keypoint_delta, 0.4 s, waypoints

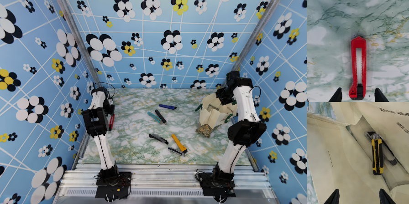R 453 647 548, 8 94 33, 31 29 -90, 50. L -335 815 539, 1 100 -4, 100 -1 -1, 41. Camera 885, 0 77 64, 100 0 0

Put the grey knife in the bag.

R420426449492492512548484532 L501482496503500508494499508
